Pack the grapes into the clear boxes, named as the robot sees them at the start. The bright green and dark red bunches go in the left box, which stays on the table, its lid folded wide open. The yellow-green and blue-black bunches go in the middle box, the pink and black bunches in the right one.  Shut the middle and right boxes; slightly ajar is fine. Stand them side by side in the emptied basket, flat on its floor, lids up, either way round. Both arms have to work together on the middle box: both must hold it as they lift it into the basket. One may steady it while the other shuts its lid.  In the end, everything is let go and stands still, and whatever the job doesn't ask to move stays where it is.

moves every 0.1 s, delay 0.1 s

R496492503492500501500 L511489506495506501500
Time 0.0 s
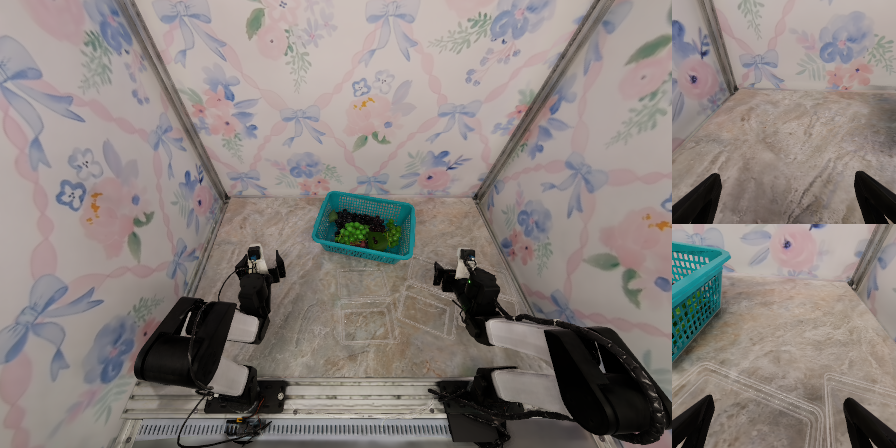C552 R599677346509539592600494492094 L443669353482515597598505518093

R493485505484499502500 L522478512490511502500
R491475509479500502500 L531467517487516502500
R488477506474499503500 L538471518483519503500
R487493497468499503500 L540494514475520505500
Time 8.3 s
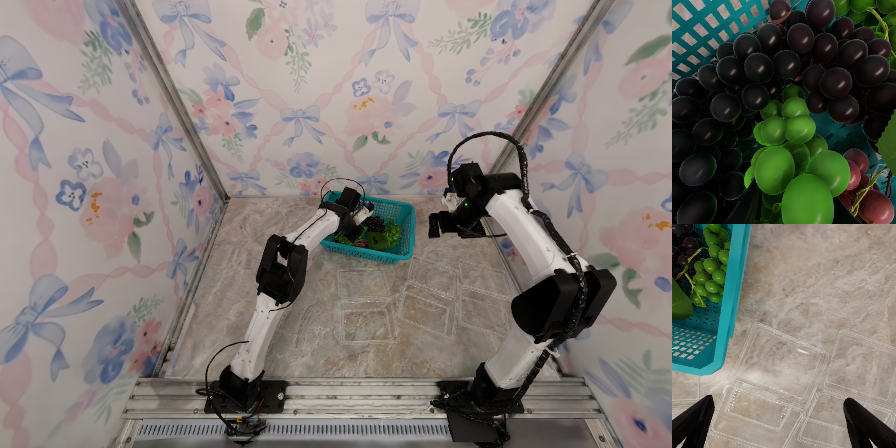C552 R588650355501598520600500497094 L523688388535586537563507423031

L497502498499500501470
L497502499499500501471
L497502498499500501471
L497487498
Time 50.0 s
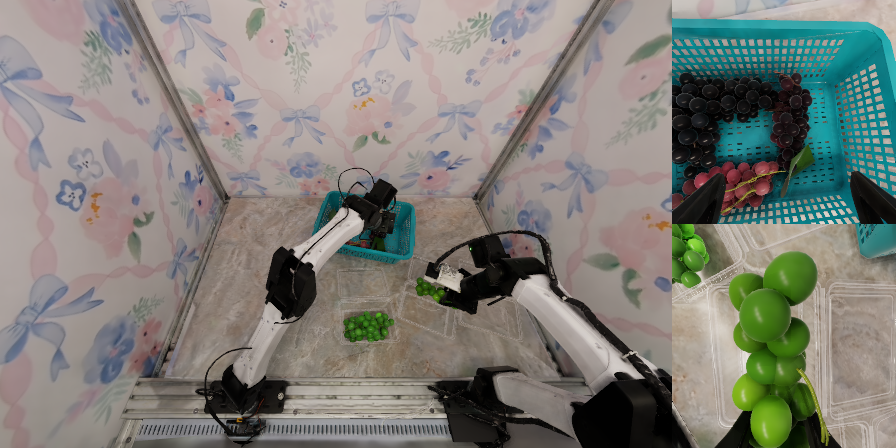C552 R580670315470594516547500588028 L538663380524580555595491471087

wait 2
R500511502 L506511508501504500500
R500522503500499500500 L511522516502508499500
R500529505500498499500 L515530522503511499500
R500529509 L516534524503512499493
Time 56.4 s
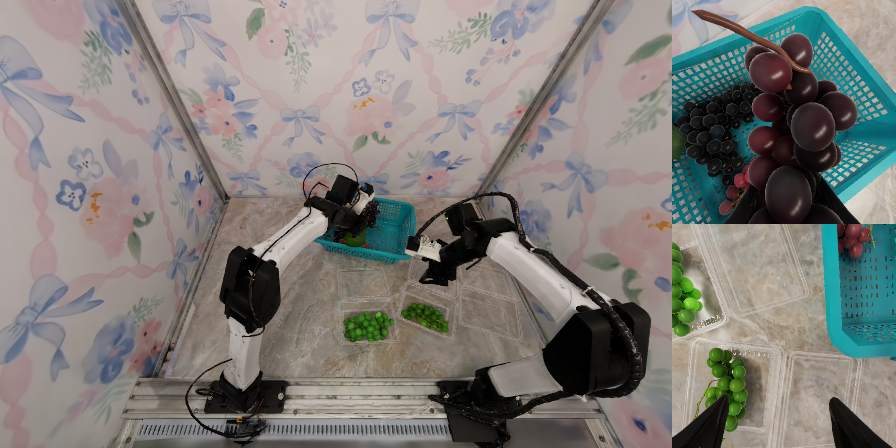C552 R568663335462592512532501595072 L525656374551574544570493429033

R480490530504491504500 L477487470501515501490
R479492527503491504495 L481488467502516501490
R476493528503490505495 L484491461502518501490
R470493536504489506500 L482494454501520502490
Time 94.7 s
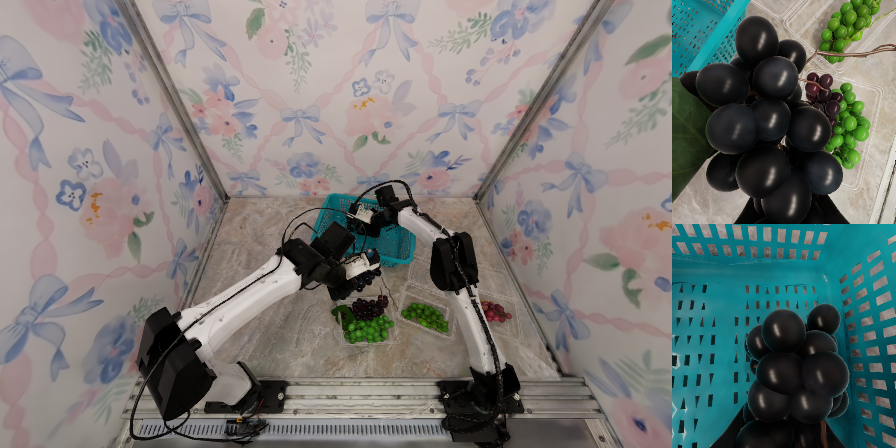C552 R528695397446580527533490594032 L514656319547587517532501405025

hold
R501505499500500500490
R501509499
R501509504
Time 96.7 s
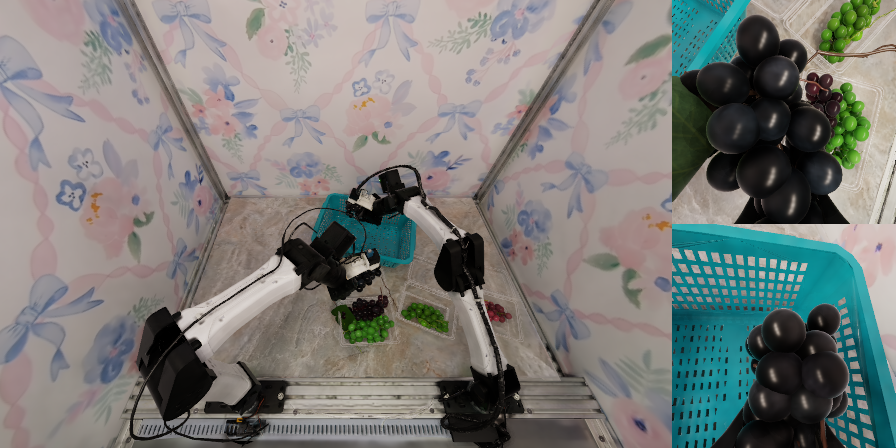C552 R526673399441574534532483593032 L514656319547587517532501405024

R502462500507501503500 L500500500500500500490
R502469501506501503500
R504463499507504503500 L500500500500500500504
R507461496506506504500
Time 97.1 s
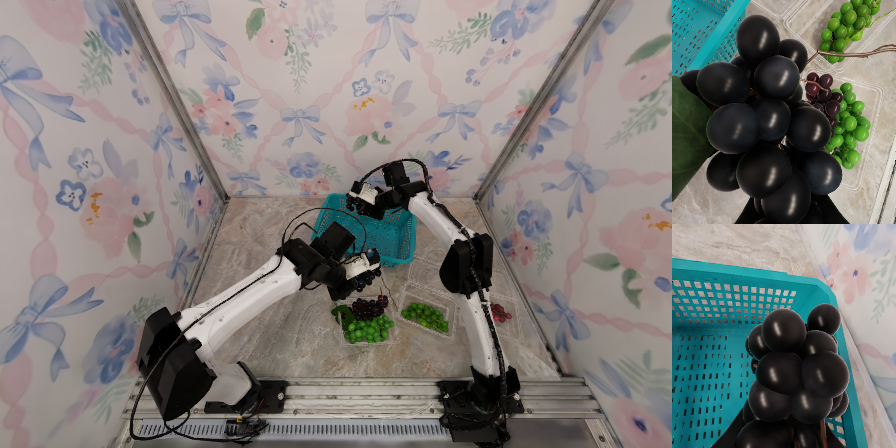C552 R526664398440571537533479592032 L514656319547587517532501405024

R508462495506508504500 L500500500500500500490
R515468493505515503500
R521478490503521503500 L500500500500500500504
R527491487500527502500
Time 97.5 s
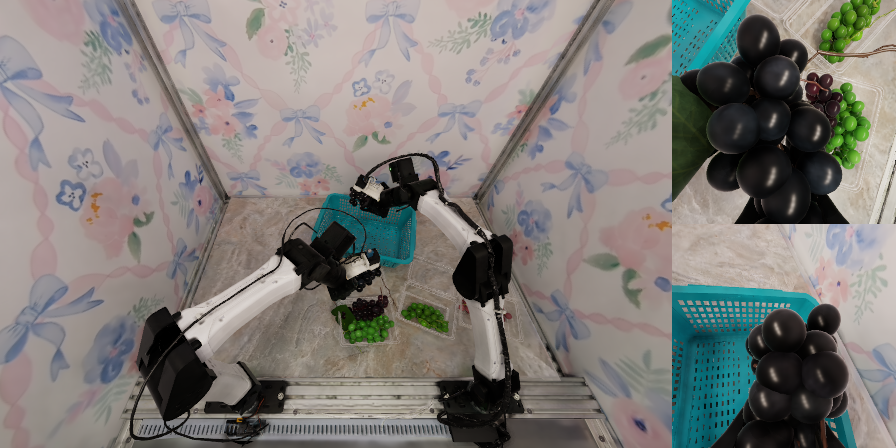C552 R529655393440568542540480589032 L514656319547587517532501405024

R527494489500529502500
R526494491500530502500 L500500500500500500490
R526494491500531502500
R527494490500531502500 L500500500500500500504
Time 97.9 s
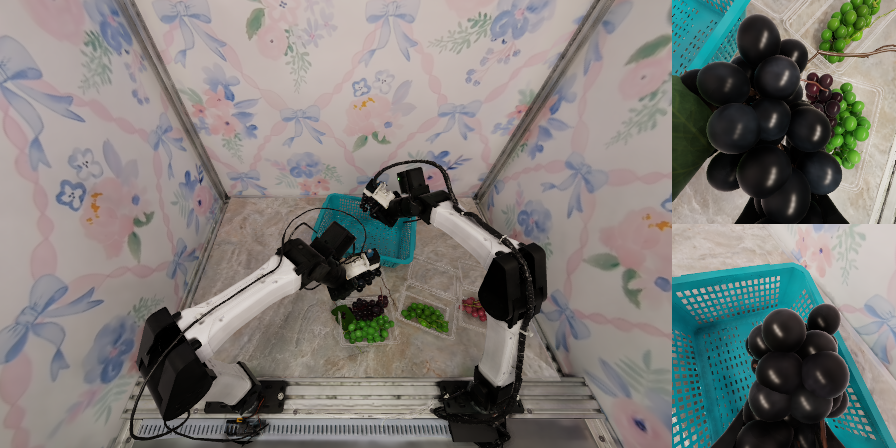C552 R538654383453571552563486576032 L514656319547587517532501405024

R529495489500532501500
R529496488499532501500
R530497487499532501500
R531498486499532501500
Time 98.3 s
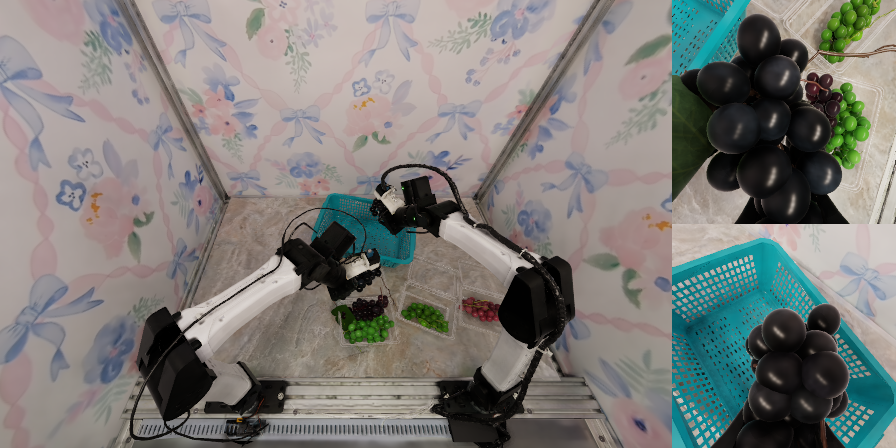C552 R545653376468574560582490557032 L514656319547587517532501405024

R533500483498533501500
R534501482497533500500
R535503480496533500500
R536505478495533499500
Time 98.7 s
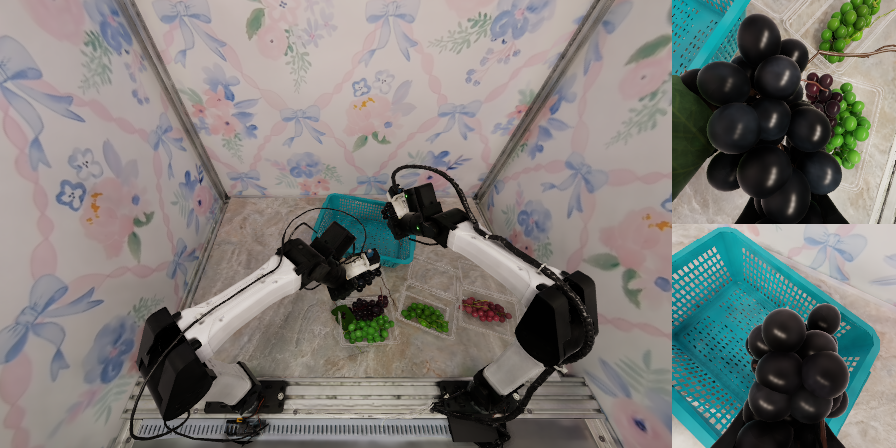C552 R552651369482575564594494533032 L514656319547587517532501405024

R537507476494533498500
R537507475494533498500 L500500500500500500490
R538508474494532498500 L500500500500500500504
R539509473495533497500
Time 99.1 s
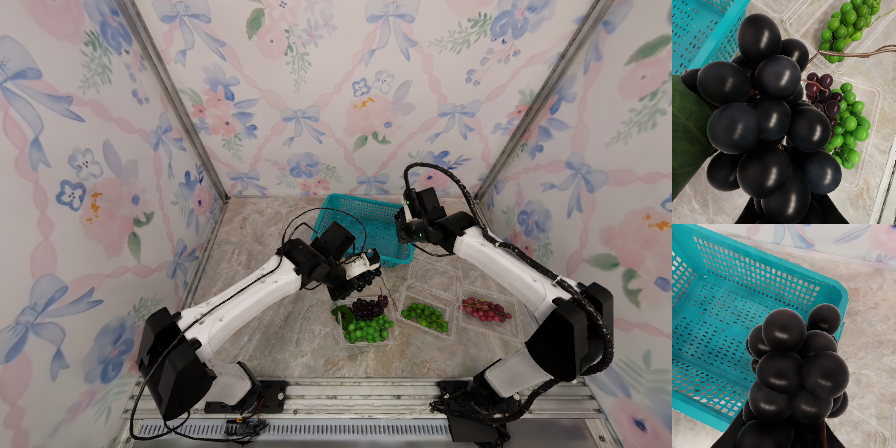C552 R559651361498579561600498506032 L514656319547587517532501405024

R539509472495533497500
R539509472496533497500
R539510472496532497500
R541511472497532496500
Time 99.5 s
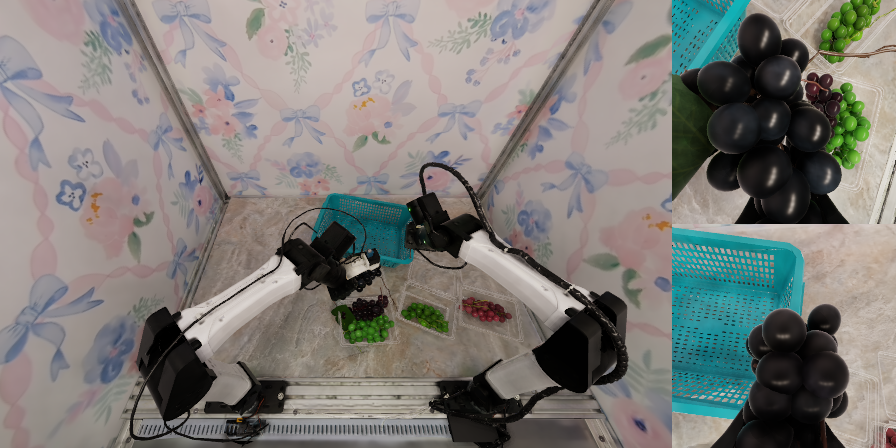C552 R567653353512583554598500478032 L514656319547587517532501405024

R541511473497532496500
R541512473498533495500
R542511473498533495500
R543512473499533495500
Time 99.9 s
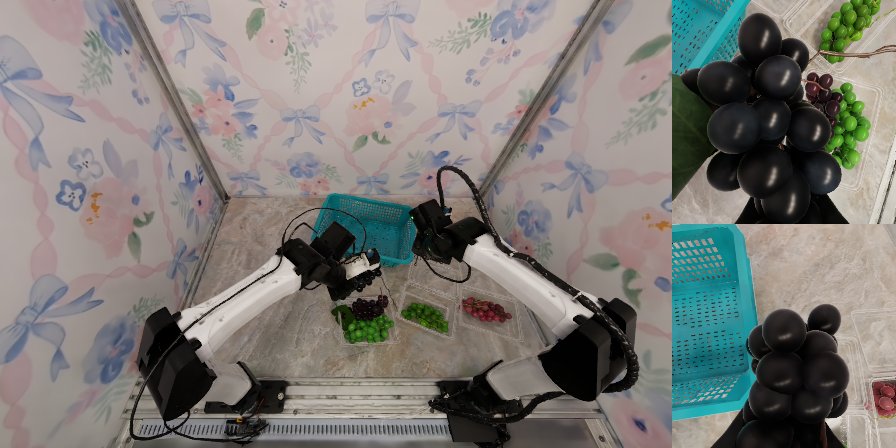C552 R575655345523586546588501453032 L514656319547587517532501405024

R544512473499532495500
R546512474500533494500
R546511474500532494500
R544511474500532493500 L510502500500504500490
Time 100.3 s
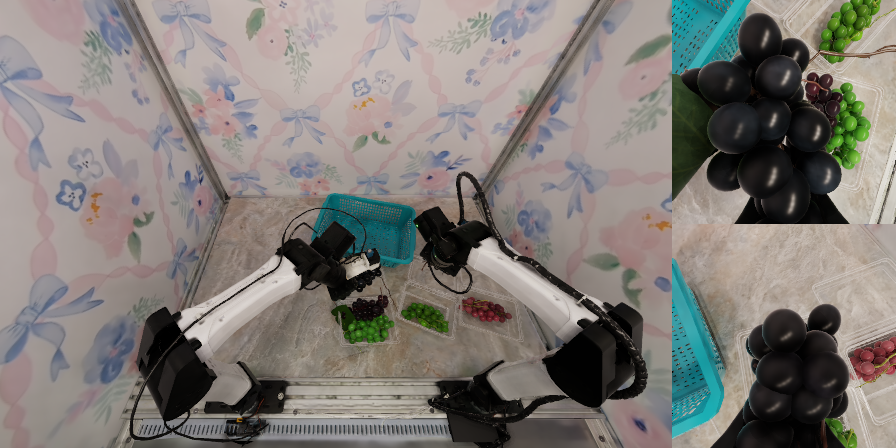C552 R582658338532587537573502432032 L514656319547587517532501405024

R544511473500531493500 L519504499500508500490
R542510474500529493500 L533506498501514499504
R540509475499527493500 L543502499502519497500
R535507479499523492500 L544497501504519495500
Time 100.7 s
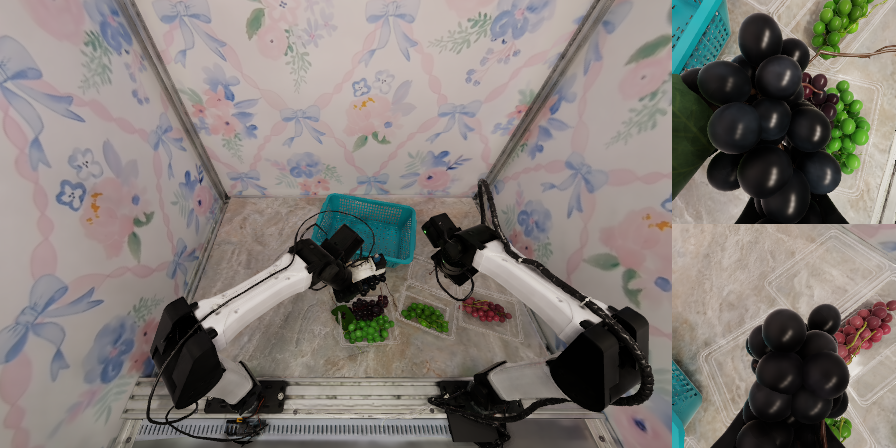C552 R592662331539589525548503412032 L521662318545589510523499403024

R534507479498522492500 L546496501504520494500
R534508477498521492500 L547496500504521494500
R533507477497520492500 L545496500503520494500
R533507476497520492500 L546498499503521494500
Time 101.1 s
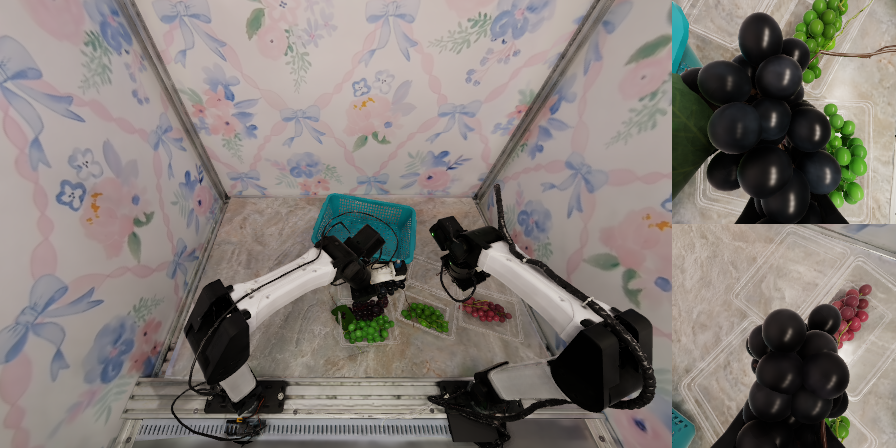C552 R598664327543589517529504404032 L534664318548588503504501400024

R533507476497520493500 L546499497503521495500
R531508476496519493500 L543499497503520495500
R531508475496519493500 L542500494502521496500
R530508475495519494500 L541501493501522497500
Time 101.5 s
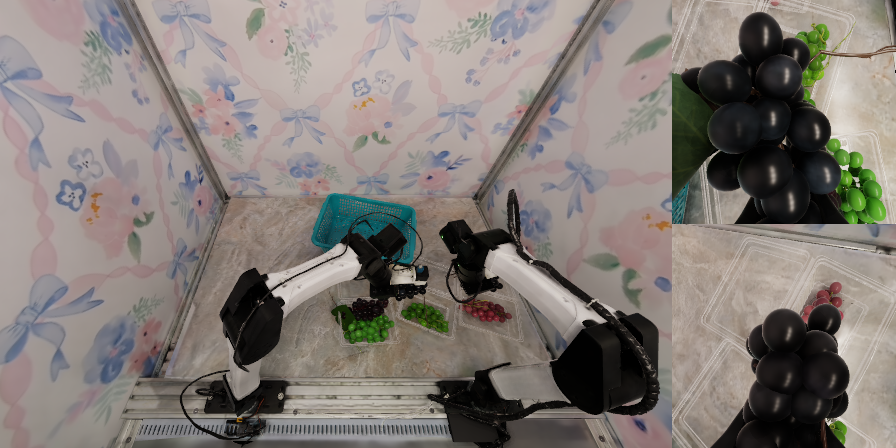C552 R605666322545589509510505401032 L548666318550587496486504401024

R528508475495518495500 L538501494500521497500
R527507474494517495500 L536502492500520497500
R524507475494516495500 L530503490499519498500
R523507476494514495500 L528502490499517498500
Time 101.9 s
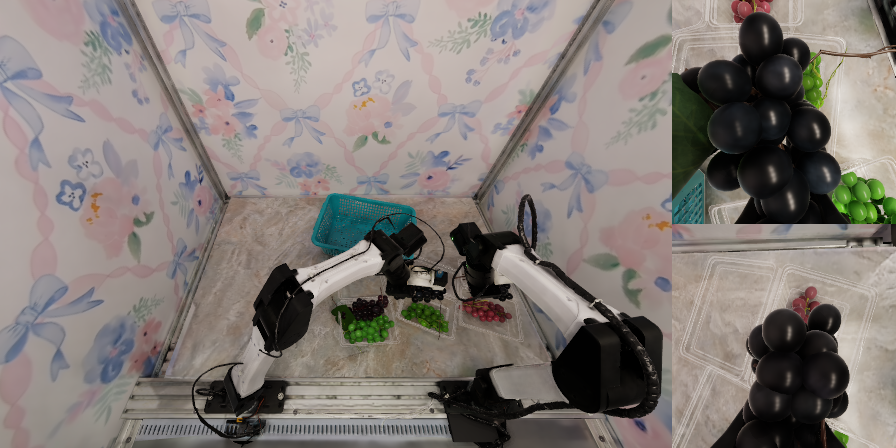C552 R610667319545589502493506400032 L559668318550586490470506405024

R521506477494512495500 L523501490499515499500
R517505480494509495500 L515500490498512499500
R516504480493508495500 L510500491498510500500
R516505480493508495500 L508499492497508500500
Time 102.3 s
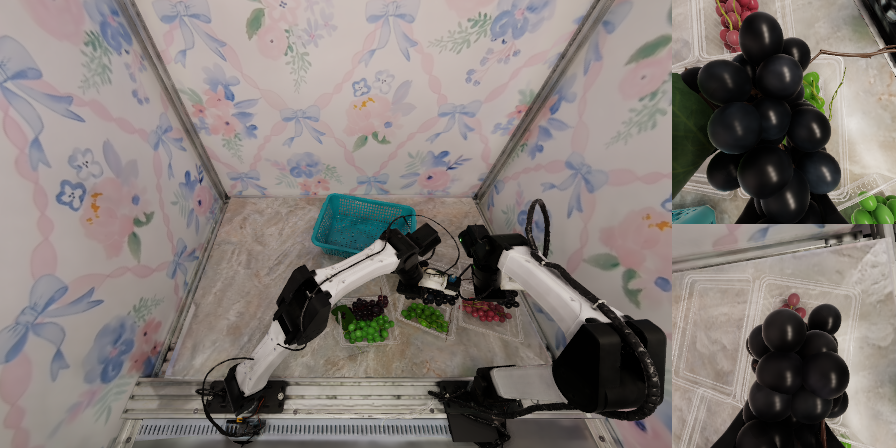C552 R614669316543590497480506402032 L567669317549586484458508410024

R517505479492508495500 L508499493497508499500
R517505479492508495500 L507500492497507499500
R516504479492508495500 L506501491497507500500
R516505479492507495500 L507500492497507500500
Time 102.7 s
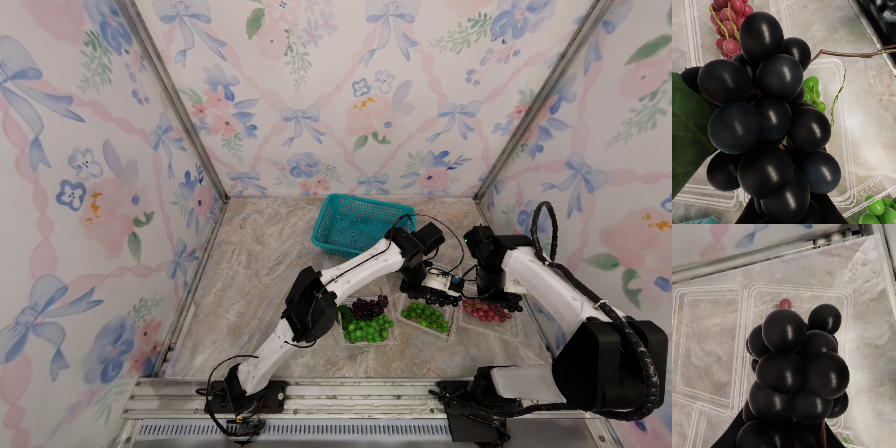C552 R616669314543590494473506404032 L569670317549586482454508411024

R515505478492507495500 L508500492498507499500
R513504480492505495500 L504500491497505500500
R511503483492503495500 L501500491497504500500
R509502485492501495500 L501498492497503499500
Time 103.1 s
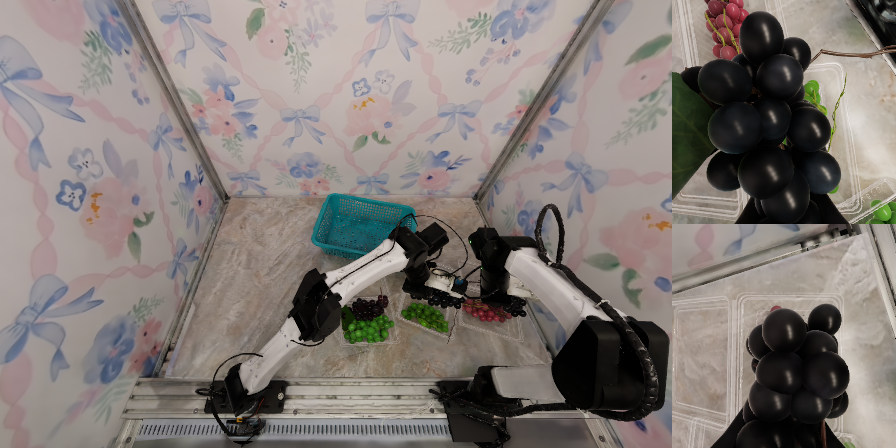C552 R618670312542590491467506406032 L571670317547586481451508413024

R509502485492501495500 L501498493497503499500
R509502485492501495500 L502498494497503499500
R509502485492501495500 L502498494497502499500
R508501487493500495500 L502499495498502499500
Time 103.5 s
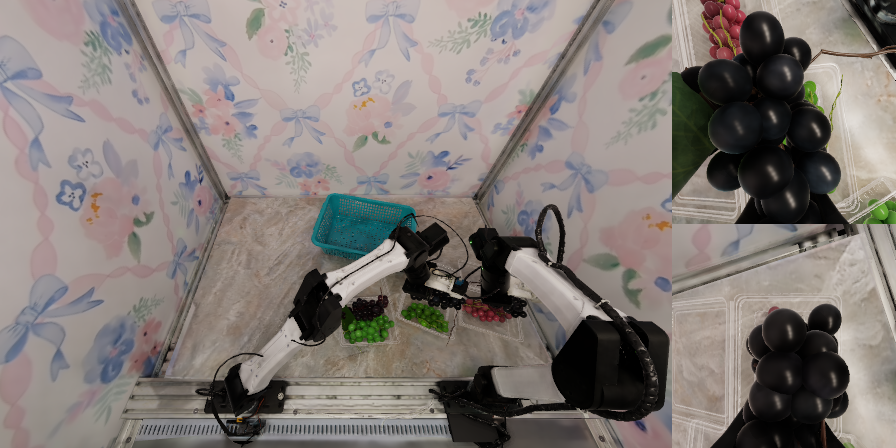C552 R618671311542590489466504406032 L571670316548585479450507414024

R507500491494500496500 L500500496
R506500495496500496500 L500500497
R504500498498500498500
hold
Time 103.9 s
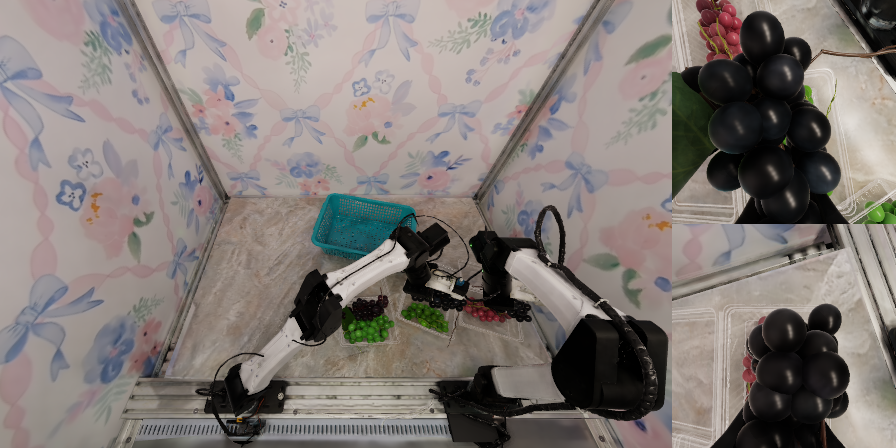C552 R620671309544588485466501406032 L571669315548585477449506414024

hold
hold
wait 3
R499514498 L500516503500501501500
R499527496500498500500 L501531504499502502500
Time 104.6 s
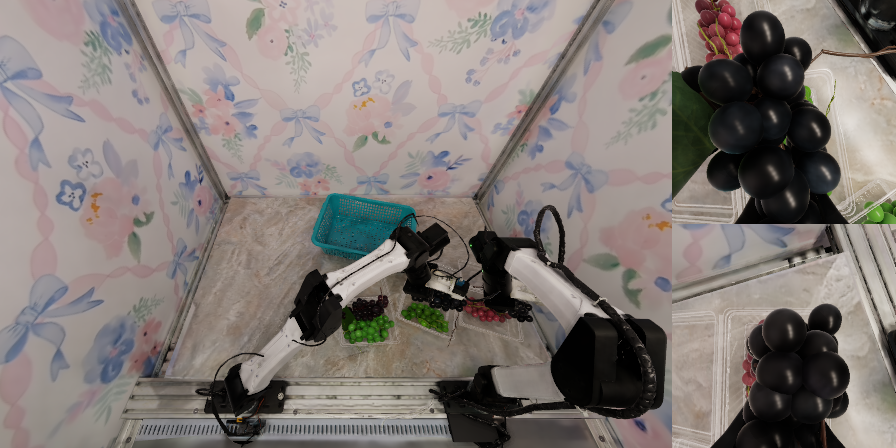C552 R620671308545588484466500406032 L571669315548585477449506414024

R499528498 L501533505499502502500
R499527505503498500500 L502537505
R499526511506498500500 L502535505
R499526511505498500500 L503530505
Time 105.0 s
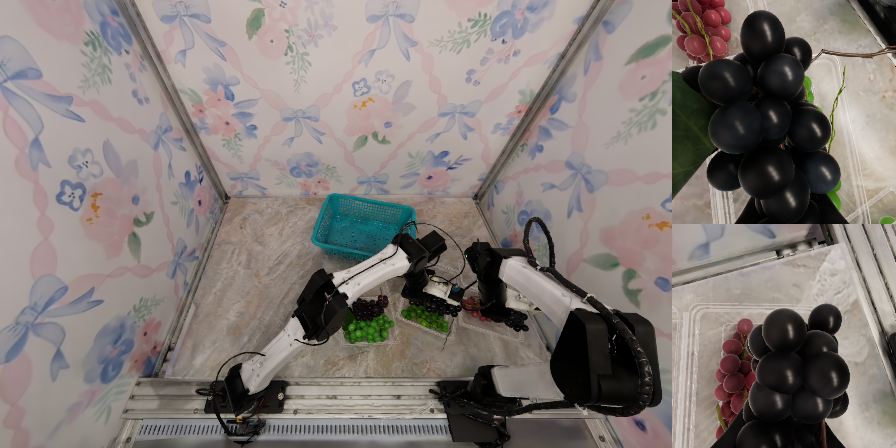C552 R620681304545587481466497406032 L571682314543586474446502416024

R499524511505499500500 L504523506
R499518513505499500500 L504516508502500498500
R499514512505499500500 L500516507
R499509510505498500500 L497516506
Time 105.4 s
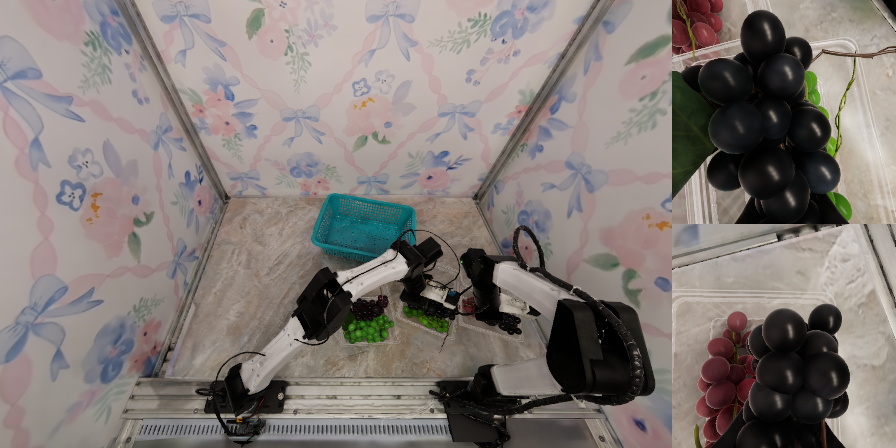C552 R620687305545587481466497406032 L573686315546585474446504416024

R499507509504498500500 L497517505
R499504508503499500500 L496517504
R499502508503499500500 L495516504501499503500
R500501507503499500538 L495516506501499503534
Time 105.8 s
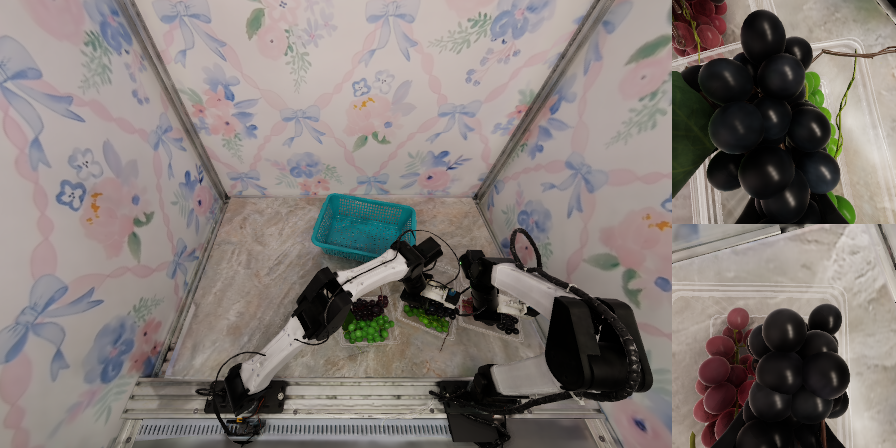C552 R620689305545587482466498406032 L573686315548584475446505416024

R500500509503499500538 L496516508500499504534
R499501509503499500522 L495515507500499504521
R496502507502499502500 L496512506500499504500
R496492507502499502500 L494495504501499503506
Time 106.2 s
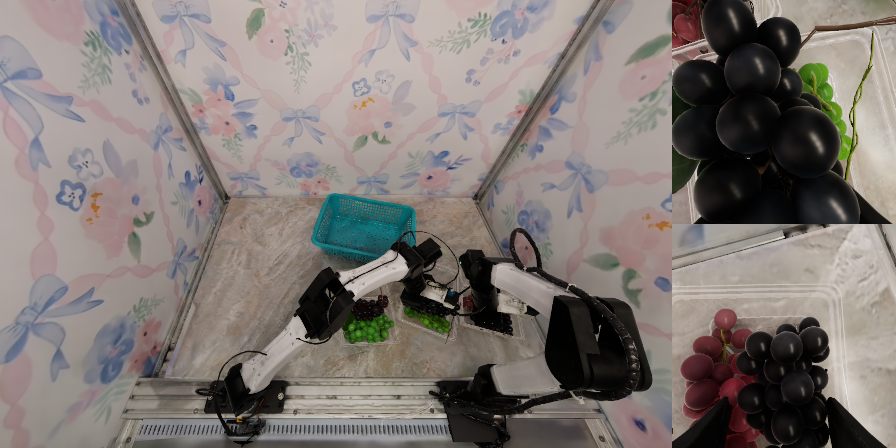C552 R621689306547587483466500406068 L574689316547585474446504416057

R497483506502499502500 L495482505501499502506
R496468506502499502513 L495464505502499500510
R496457506503499502513 L494451504503499498507
R493452492506499502485 L477449501502493499487
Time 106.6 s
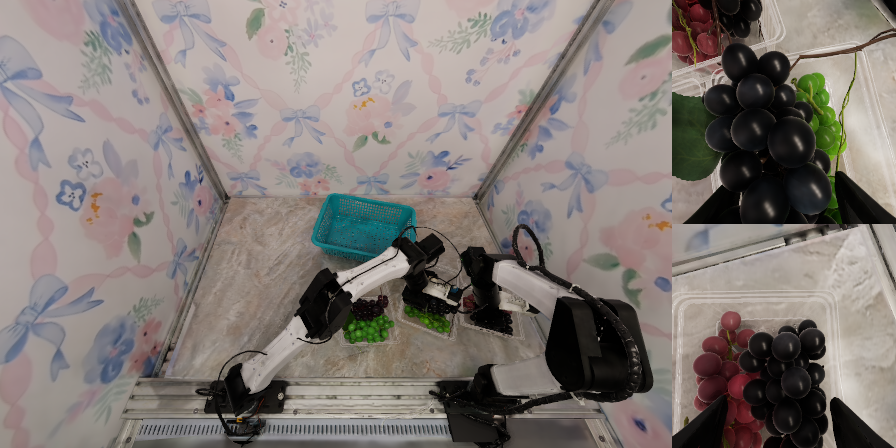C552 R621683307547587484466500406080 L575680317549584475446507416069

R490454477507499502479 L461446499501487500484
R487471463508499503460 L451447500501483500467
R485488459508499503464 L455447508503480498475
R484503457507499503478 L458458512504479499487
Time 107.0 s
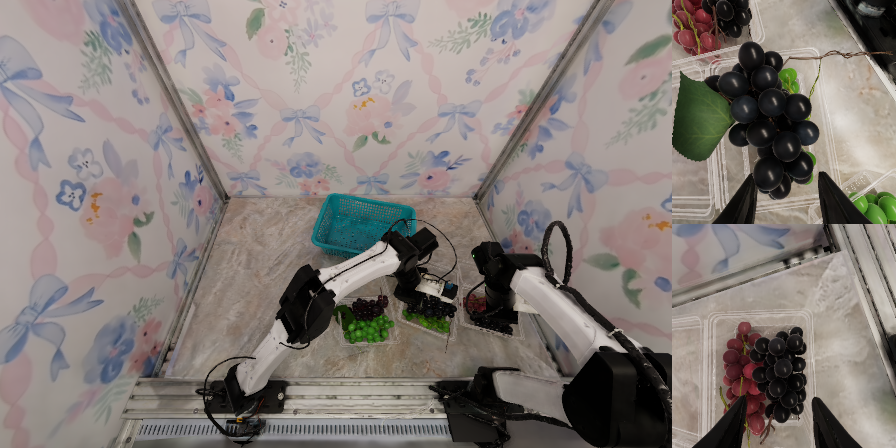C552 R619671299547588494467511406028 L562668313549584478454503411030

R486505471505500503495 L470476512503483500500
R490503487504500503500 L468483511502483502481
R493501498503501503500 L464484511502482502481
R494502501502500504500 L455479510502479502489
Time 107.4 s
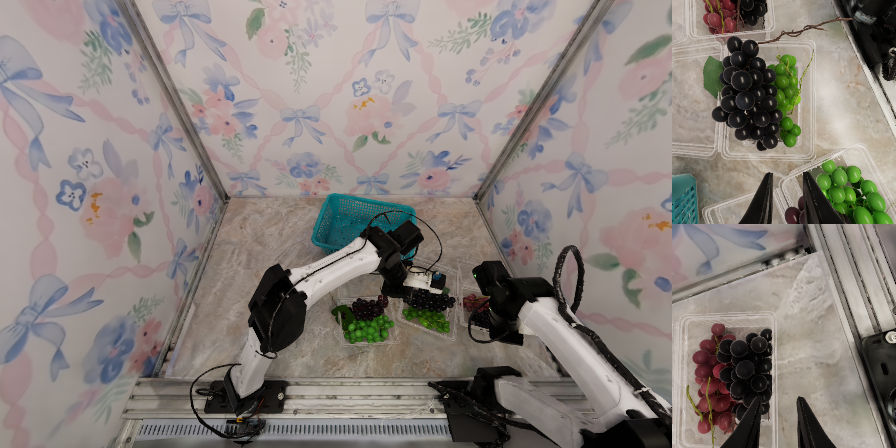C552 R617672292548588497468514406024 L553664314550585483465501406016

R494502501502500504500 L465476512503483500500
R494502501502500504500 L466476514504482499495
R493502501502500503500 L463482515504482500500
R494502502502500503500 L453488514502480502500
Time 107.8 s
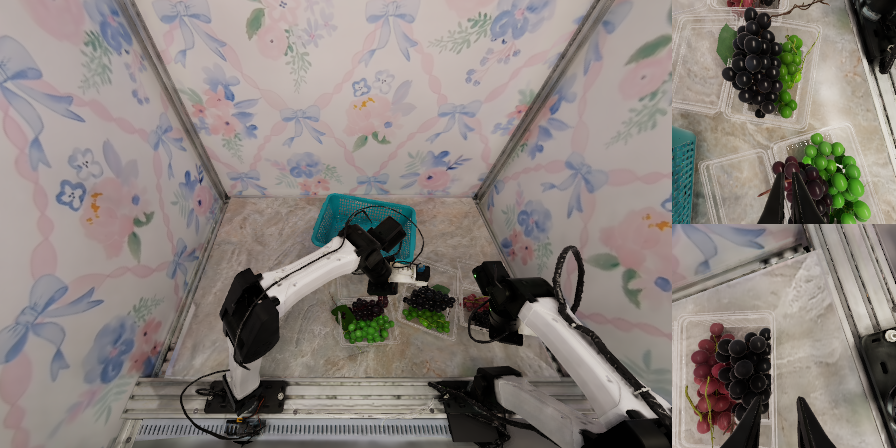C552 R617672292547588497467514406024 L542659315551585490480500402004

R496501502 L463487514503483501500
R498501501 L463486516504483500496
L461489517504483500500
L453492517503481501500
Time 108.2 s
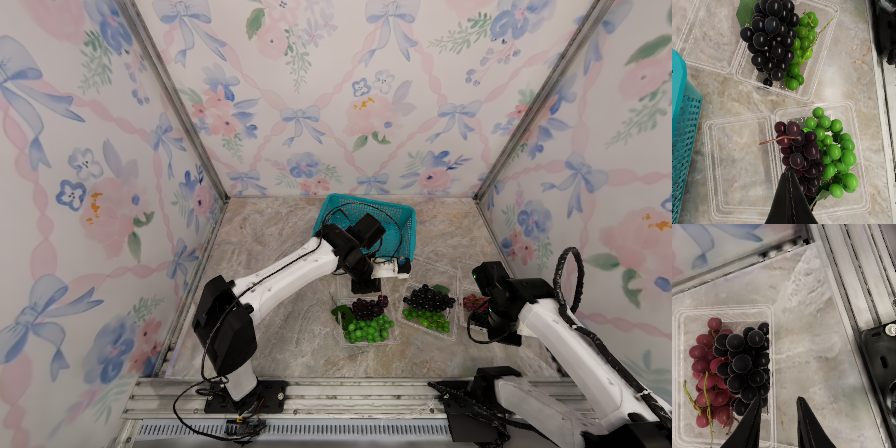C552 R616672292545589498467514407024 L531657318551586496494499400000

L462491517504483500500
L463491516504484500500
L461492516504483500500
L454493517504482501500
